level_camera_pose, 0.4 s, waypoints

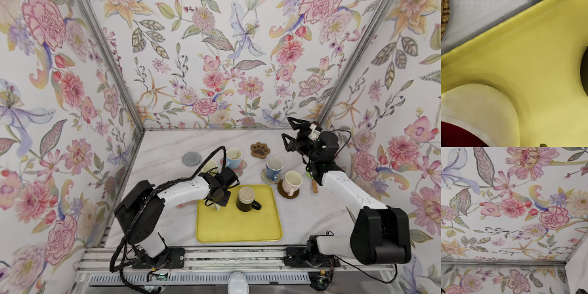R 281 535 575, -45 0 89, -1 100 -1, 88. L -5 794 383, 12 95 29, 91 1 -41, 32. Camera 860, 0 75 66, 100 0 0
R570634394455500589499600499088 L499698346512595529591501459032

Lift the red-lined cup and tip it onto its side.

R570634394455500589499600499090 L500699347513594530591500459018
